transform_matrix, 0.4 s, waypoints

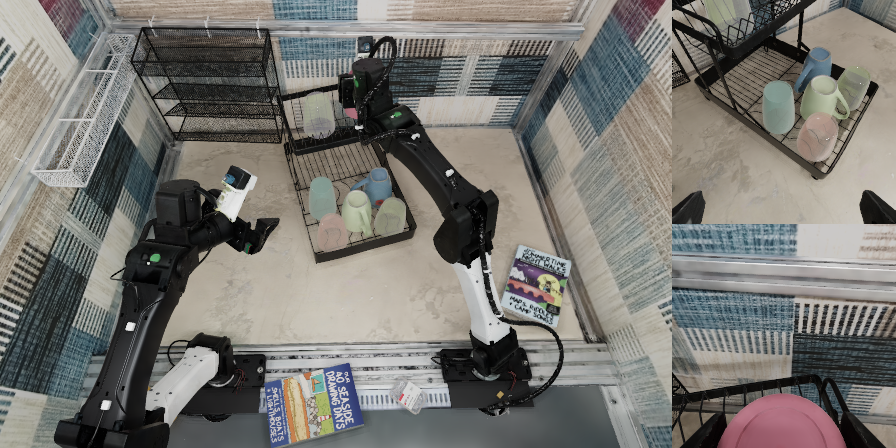R 599 -36 337, 97 7 -25, 7 -100 0, 67. L 254 191 291, 67 -53 -52, -62 -79 0, 92. Camera -156 28 920, 51 0 -86, -2 -100 -2
right matrix: 0.251 0.072 0.965 0.599 0.020 -0.997 0.069 -0.036 0.968 0.002 -0.252 0.337; gripper: 0.067
left matrix: 0.413 -0.617 0.670 0.254 -0.323 -0.787 -0.526 0.191 0.852 0.001 -0.524 0.291; gripper: 0.092

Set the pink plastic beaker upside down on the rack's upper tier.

right matrix: 0.261 0.069 0.963 0.600 0.018 -0.998 0.067 -0.036 0.965 0.000 -0.261 0.332; gripper: 0.026
left matrix: 0.413 -0.622 0.665 0.253 -0.326 -0.783 -0.529 0.191 0.850 0.002 -0.527 0.290; gripper: 0.093
